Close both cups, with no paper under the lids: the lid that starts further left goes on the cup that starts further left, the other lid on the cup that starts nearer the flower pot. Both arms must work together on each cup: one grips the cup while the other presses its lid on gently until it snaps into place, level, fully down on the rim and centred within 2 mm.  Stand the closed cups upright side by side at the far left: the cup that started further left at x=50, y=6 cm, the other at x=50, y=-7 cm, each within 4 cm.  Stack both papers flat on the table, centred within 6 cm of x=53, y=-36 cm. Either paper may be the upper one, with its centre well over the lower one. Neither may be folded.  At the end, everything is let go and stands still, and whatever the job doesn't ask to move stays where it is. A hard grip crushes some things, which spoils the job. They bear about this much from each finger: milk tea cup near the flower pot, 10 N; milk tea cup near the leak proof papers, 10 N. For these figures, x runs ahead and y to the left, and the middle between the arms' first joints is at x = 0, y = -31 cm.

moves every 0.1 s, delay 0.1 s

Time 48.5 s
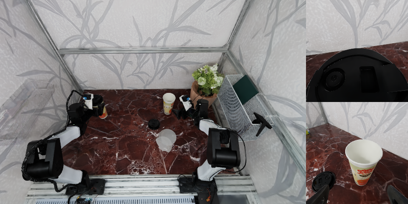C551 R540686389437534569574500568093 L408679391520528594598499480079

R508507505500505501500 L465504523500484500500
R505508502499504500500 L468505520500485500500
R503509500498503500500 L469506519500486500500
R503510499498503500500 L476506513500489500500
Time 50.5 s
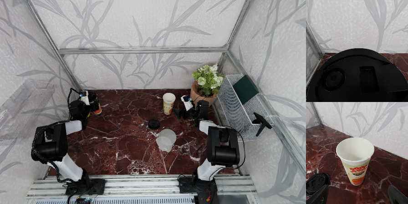C551 R542688391440534573578500563094 L393685402499526597600499502079

L496510497498498500500
L498506498
L499501499
hold
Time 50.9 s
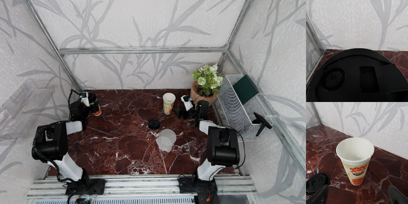C551 R542688391440534573578500563094 L392688401496528596600499504079

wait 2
R497501502 L501503500
R495503504501499501500 L501506500
R489507510502500501500 L501511500
R483511516503500502500 L501515500
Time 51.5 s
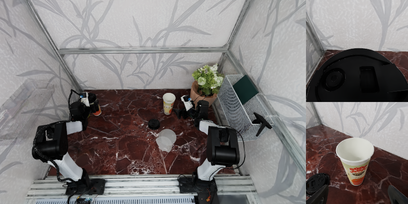C551 R542689391440533573578500563094 L392688401496527596600499504079

R475513522503500503500 L501514500
R473510528504501503500 L501511500
R476501533506502502500 L501505500
R479491536507502502500
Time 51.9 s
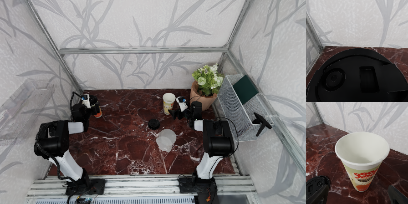C551 R534697395438533571576504565094 L392693401496529596600499504079

R482486535508503501500 L501498501501500500515
R483488532506503501500 L500499500500500500515
R486492526504502501500 L501500500500500500509
R489495521503502501500
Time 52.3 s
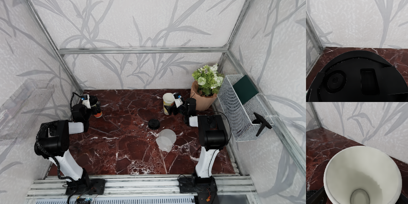C551 R528695404438529573576501565094 L392693401496527596600499504093

R494496515502502501500 L501501495
R496496510 L501501489
R497496508 L501500479
R497495507 L501494473
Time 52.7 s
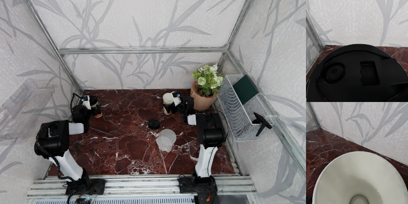C551 R527695406438529573577502564094 L392696399496529595600499504093

R497495507 L500484468503500500500
R497495507 L500478467505500501500
R497496506 L501476463505501501500
R498498503 L502477461504501501500
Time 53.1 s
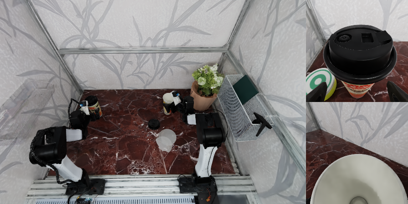C551 R526694408439528574577501563094 L392696388494531595600499506093

L503480471503502501500
L518488480500506500500
L533498484496509500500
L542505483494511500500
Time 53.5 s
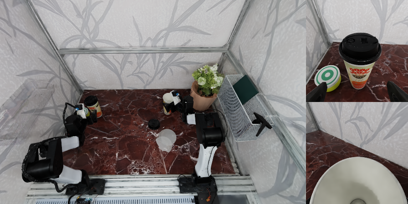C551 R526694408439527575578501563094 L393689380494526596600499506093

L548506485493512500500
L546507488493511501500
L546510490493511501500
L531509491494507501500
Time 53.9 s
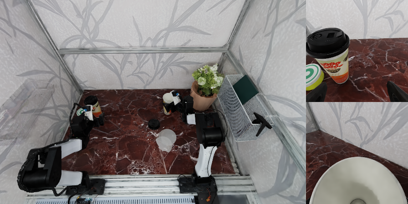C551 R526694408439527575578501563094 L408690377508531595600499492093

L530509492494506501500
L533508492495507501500
L541507492495509501500
L532505494496507501500
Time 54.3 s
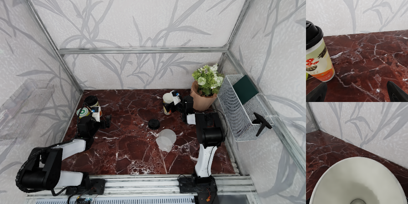C551 R526694408439527575578501563094 L420693375516536592599499483093

L530506496496506501496
L533506497495506501500
L540508498495508501500
L532503500496507501500
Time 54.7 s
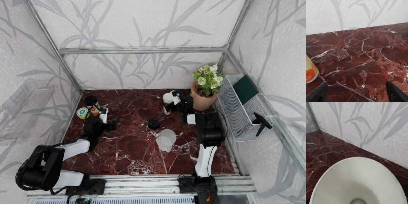C551 R526694408439527575578501563094 L431696373524540589597499474090

L531501501497506501500
L535502501497507502500
L542504501496508502500
L533503500496507501500
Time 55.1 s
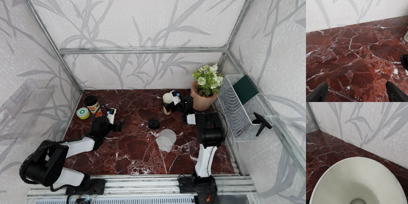C551 R526694408439527575578501563094 L443699372531543585594499466090

L531503500496506501500
L535503500497507502500
L543505500496508502500
L535503499497507502500
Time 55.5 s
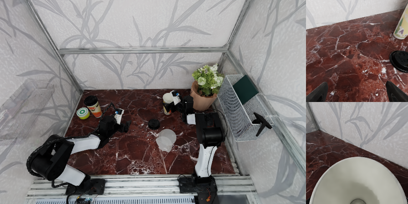C551 R526694408439527575578501563094 L454701372538547580591499458090

L532503500497507502495
L534504500496507502495
L542506500496509503500
L535504498496508502500
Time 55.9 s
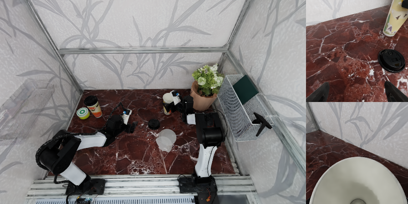C551 R526694408439527575578501563094 L465703372543550575587499450086

L534504497496507503500
L536505497496508503500
L540506498496509503500
L535506496496508503500
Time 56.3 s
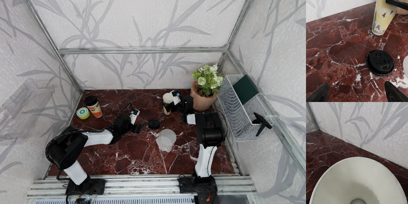C551 R526694408439527575578501563094 L477705371548553570582499443086

L528506496496507503500
L524504497497506503500
L523503497497506502500
L521503497497506502500
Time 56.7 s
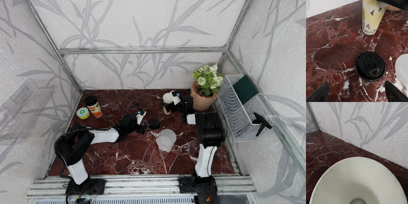C551 R526694408439527575578501563094 L485707371551556566579499439086

L518502497498505502500
L516502497498505502500
L513501496498504502500
L512500497498504502500
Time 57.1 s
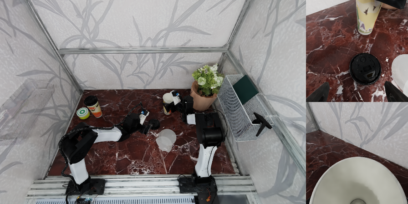C551 R526694408439527575578501563094 L489708371552557564578499437086

L513500497498504502500
L514500497499505501500
L514501496499505501500
L510501496499504501500
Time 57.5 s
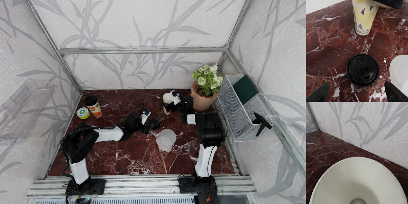C551 R526694408439527575578501563094 L491709371553558562577499436086

L509499498499504501500
L508497498499504501500
L508497498499504501500
L507498498499503501500
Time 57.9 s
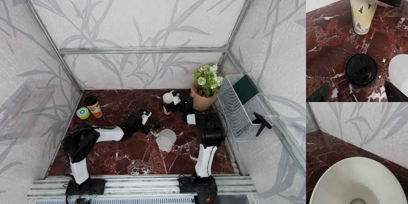C551 R526694408439527575578501563094 L492709371553558562576499435086

L507499498499503501500
L506499498
L504500497
L501501498
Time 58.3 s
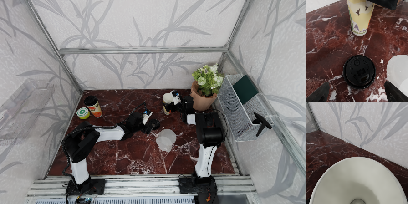C551 R526694408439527575578501563094 L493709371554559560575499434086

hold
hold
hold
hold
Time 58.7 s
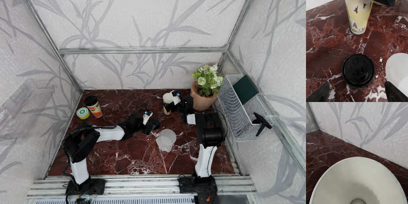C551 R526694408439527575578501563094 L494709370554560559574499433086

L503502504
L507504507
L514511513
L519514516
L516511514
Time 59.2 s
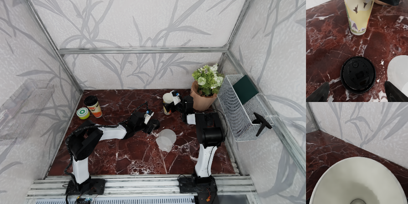C551 R526694408439527575578501563094 L496712373554560559574499433086

L512510512
L509508510502499498500
L509507510503499498500
L506508508502499498500
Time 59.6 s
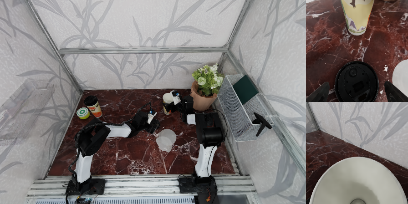C551 R526694408439527575578501563094 L500717376554561558574499433086

L504507505
L503504505503499498500
L503503505503499498500
L503503504502499498500
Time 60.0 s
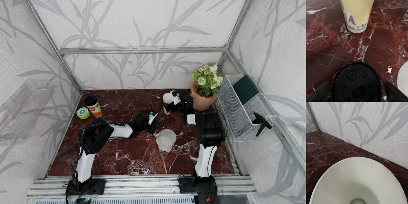C551 R526694408439527575578501563094 L501720377554561558574499432086

L502504504
L502505504
L502502504502499498500
L502499503502499498500
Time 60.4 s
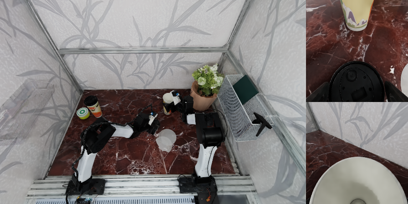C551 R526694408439527575578501563094 L501723377554561558574499432086

L501499502
L500499502
L500499502
L500499502
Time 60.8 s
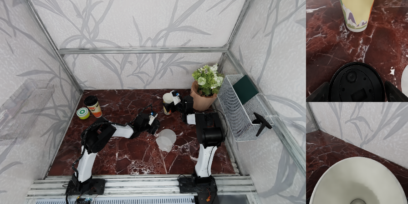C551 R526694408439527575578501563094 L502723377554560559574499432086

hold
hold
hold
hold
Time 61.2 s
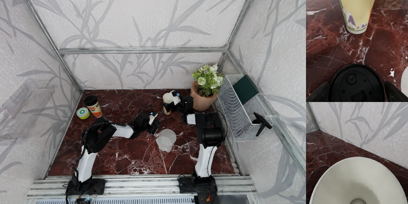C551 R526694408439527575578501563094 L502722378555559559574499432086

L499502499
L499502499
L499502499
L498504499
L497506499
R500500500500500500495 L497505499500500501495
R500500500500500500495 L497504498500500501495
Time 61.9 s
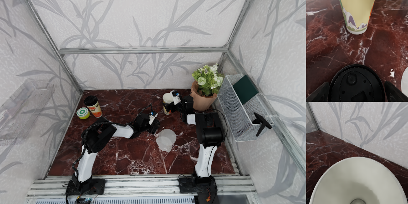C551 R526694408439527575578501563093 L502722378555559560574499432085

R500500500500500500495 L497503498500500501495
R500500500500500500495 L497503499500500501495
R500500500500500500495 L497503499499500501495
R500500500500500500495 L497503499500500501495
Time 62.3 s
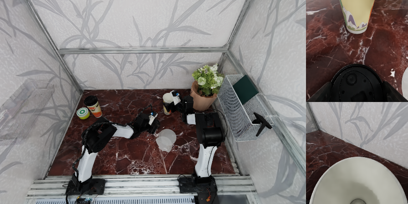C551 R526694408439527575578501563086 L502723378555558560574499432078

R500500500500500500495 L497503499499500501495
R500500500500500500495 L498502499500500501495
R500500500500500500495 L498502499499500501495
R500500500500500500495 L499502498499500501495
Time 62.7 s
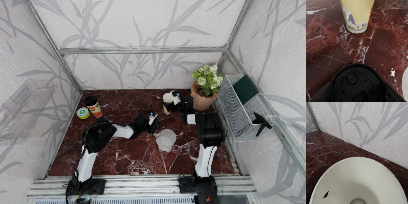C551 R526694408439527575578501563080 L502723378555558560574499432074

R500500500500500500495 L498502499499500501495
R500499500500500500495 L499502499499500501509
R500500500500500500509 L499502499
L499502498
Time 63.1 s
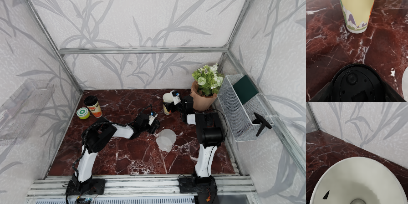C551 R526694408439527575578501563079 L502723378555558560574499432074

L499502499
L498502499
L499502499
L499502499
L499502499
L499502499
L499502499
L499501499
L499501499
L499502499
L499502499
R500495500 L499497499
R500490500 L499492499
R499477500 L498479499
R498464499 L497467499
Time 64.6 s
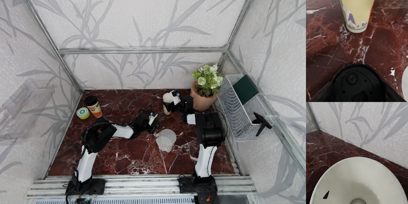C551 R526694408439527574578501563080 L502723377555560559574499432074

R487458493501495500500 L490456498501502499500
R476452487503491500500 L485446498504504496500
R476459488504491500500 L488449501506504494500
R472468484503489500500 L484452501506506493500
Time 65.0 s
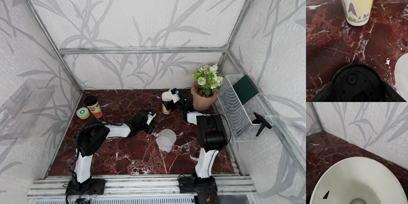C551 R522688406436529571575503567080 L497717374552565555573500432074

R469475481503488500500 L482456499506508494500
R468476481504488500500 L481459496505509494500
R464474478505486501500 L480453496507509493500
R463474477506485501500 L481451495507510492500
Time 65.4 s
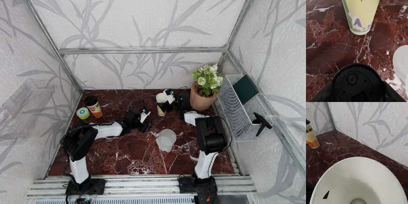C551 R512686400428531562566504575080 L487710372554566553571499429074

R463475476506485501500 L479453493507511493500
R463477476506485501500 L476453493507511493500
R464478476506485501500 L474455492507512494500
R465478477506485501500 L473456490506513494500
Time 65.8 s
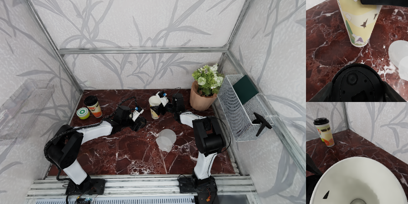C551 R500686392419530550554505584080 L477701369558565550566498425074

R468479479506486501500 L474456489506513494500
R470481482506487502500 L474457488506514494500
R471482484506488502500 L474458487506515495500
R480484490505492502500 L485467490506512495500
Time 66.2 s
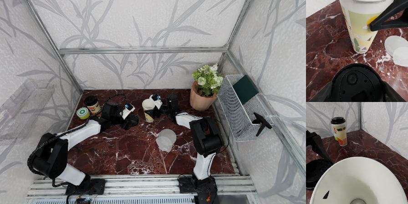C551 R489685385413530538541504591080 L465692366562564545561497421074

R482489492505493502500 L487463492506513495500
R483494493504493501500 L487457494508513494500
R481497493504493501500 L483450497509513494500
R483502495504493501500 L492446504510511494500
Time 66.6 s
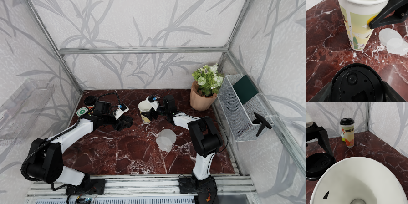C551 R484685381410529532534504594080 L457689362565566538555493417074

R488503498504495502500 L505449507510512494500
R493501501505497502500 L512457508509510494500
R495500503506498502500 L513468509507508495500
R496501502506498502500 L512478509506506495500
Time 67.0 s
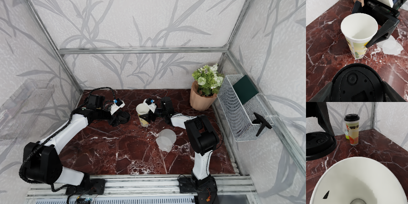C551 R480689379409530528530505595080 L455678363569563535549496413074

R497504501505499502500 L512480510506505495500
R498505500504499502500 L512478510507504495500
R498504500504499502500 L511477511508504495500
R498502501504499502500 L510477510509504495500
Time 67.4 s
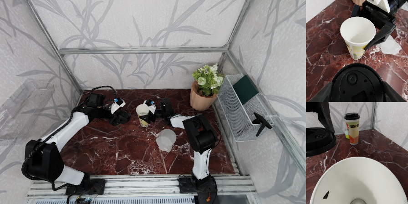C551 R480692379408529528530503595080 L456678364569564533548494412074

R498503501503499501500 L509479510509503495500
R498501501503499501500 L509479509508503495500
R498499501503499501500 L509479509508503495500
R498497500503499501500 L508481509508503495500
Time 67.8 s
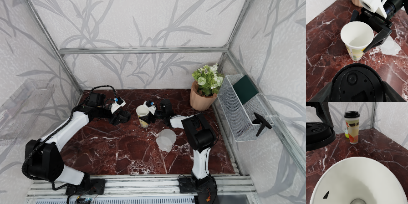C551 R480694379408529528530503595080 L456677364570564533547494412074

R498496500503499501500 L506486508507502496500
R498496500503499501500 L504492505504501498500
R498496500503499501500 L502496503
R498497500 L501498501
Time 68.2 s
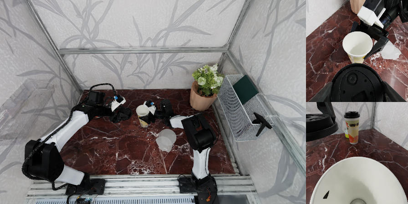C551 R480694379408528528530502595080 L458673366573559535545498411074

R499498500
hold
hold
hold
